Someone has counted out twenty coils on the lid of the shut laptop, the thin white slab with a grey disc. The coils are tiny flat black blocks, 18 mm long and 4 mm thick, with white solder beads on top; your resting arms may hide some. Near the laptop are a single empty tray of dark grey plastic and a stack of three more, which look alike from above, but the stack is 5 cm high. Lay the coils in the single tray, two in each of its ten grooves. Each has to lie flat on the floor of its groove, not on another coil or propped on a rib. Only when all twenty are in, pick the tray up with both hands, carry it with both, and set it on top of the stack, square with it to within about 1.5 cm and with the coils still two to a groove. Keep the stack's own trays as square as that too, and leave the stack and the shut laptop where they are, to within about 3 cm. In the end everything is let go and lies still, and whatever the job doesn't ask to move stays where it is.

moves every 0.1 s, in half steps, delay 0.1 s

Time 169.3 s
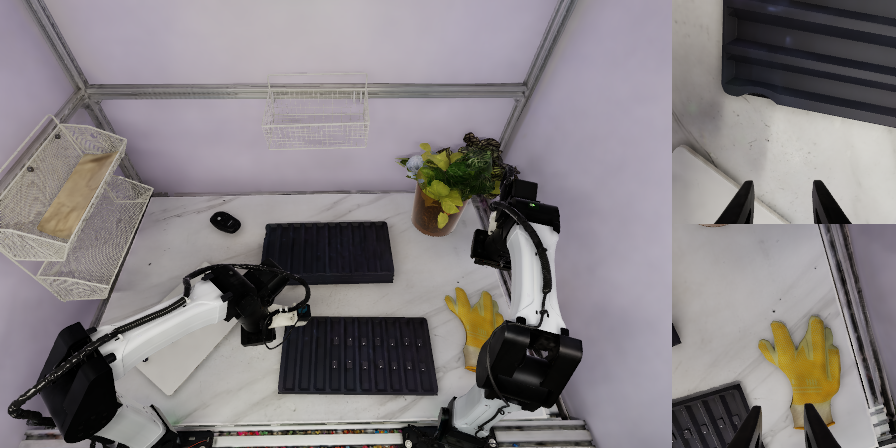C550 R588672368508596527595501470027 L457702337508599510515509402034

L331518476501494506500
L335524477501496506500
L347528479501500506500
L357530479503502507500
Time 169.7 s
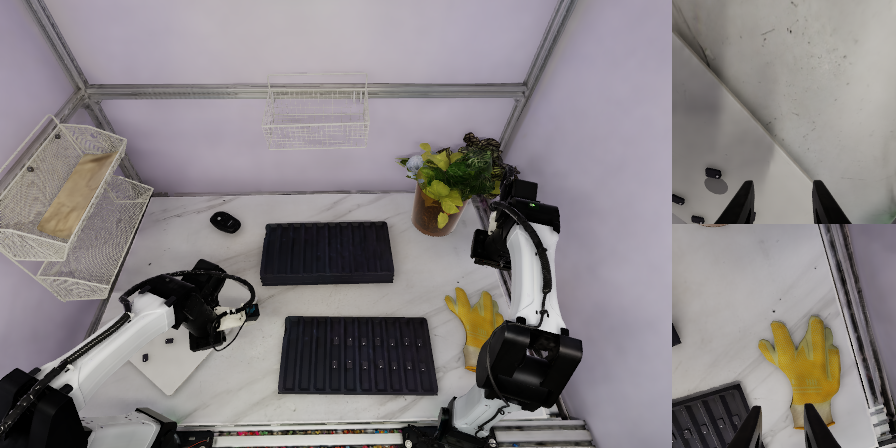C550 R588672368508596527595501470027 L428705336503599511527509404034

L369530481503506507500
L375528484503506507500
L380524490505506507500
L383522492505508507500
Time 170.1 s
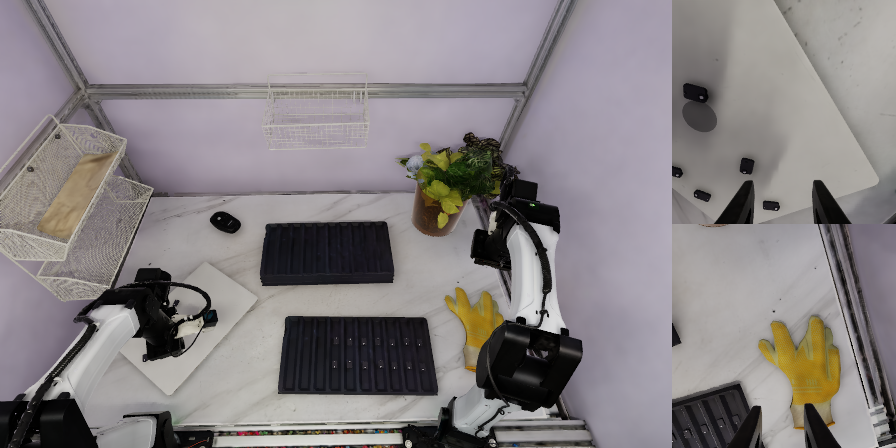C550 R588672368508596527595501470027 L404709332499600509534509406034

L400522491503510507500
L414526492501510504500
L444524496502512502500
L462522497502510502500
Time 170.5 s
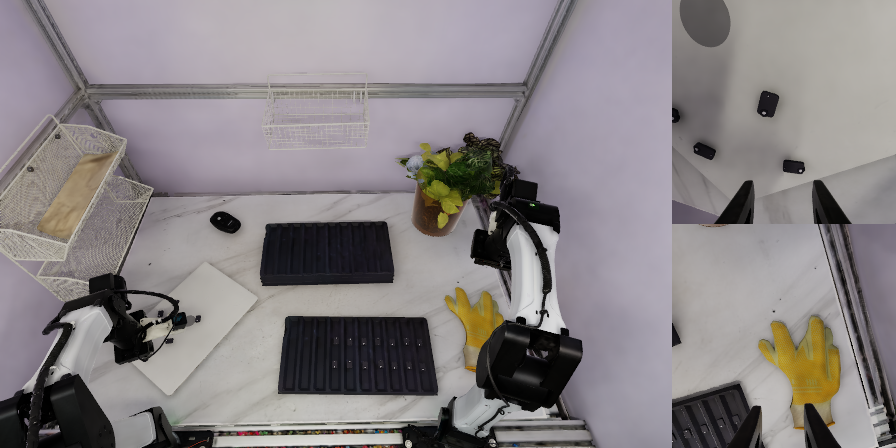C550 R588672368508596527595501470027 L387712332495599509537511408034

L484516499502510500500
L496512497502508500500
L501510494
L503508493
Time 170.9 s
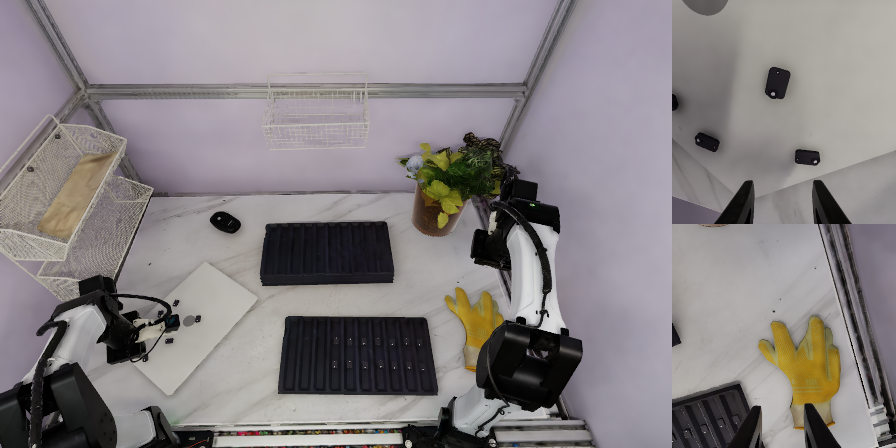C550 R588672368508596527595501470027 L383713332494599510533512406034

L504510491
L504508491
L503506493
hold
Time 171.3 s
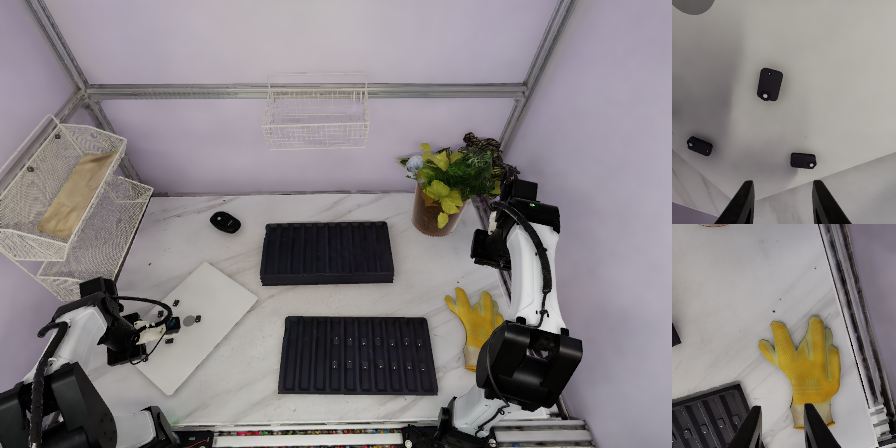C550 R588672368508596527595501470027 L383714331495599509532511406034

hold
hold
hold
hold
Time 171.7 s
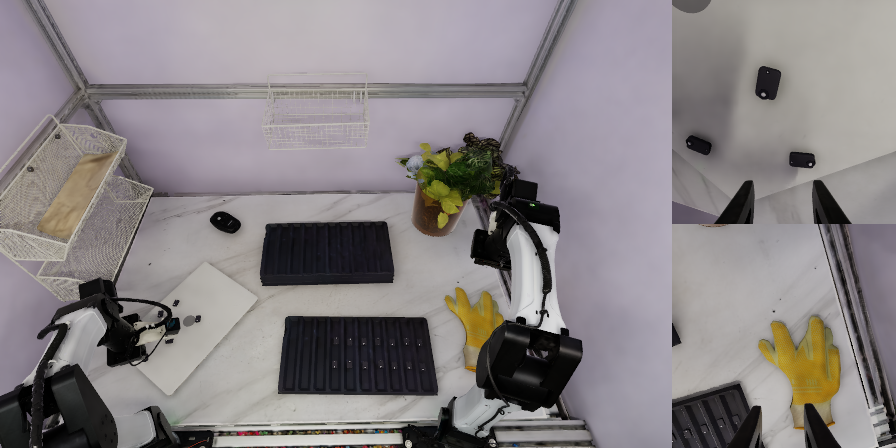C550 R588672368508596527595501470027 L383714331494599510532512406034

hold
hold
hold
hold
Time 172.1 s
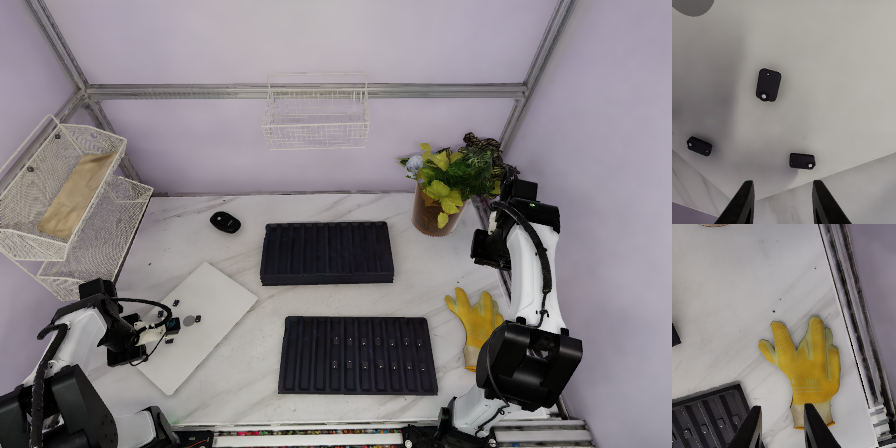C550 R588672368508596527595501470027 L384714331495599511532512406034

L503516493493498495500
L507530487485498491500
L507538483481498490500
L509538483479500490500
L506524489487500493500
L503512494493500497500
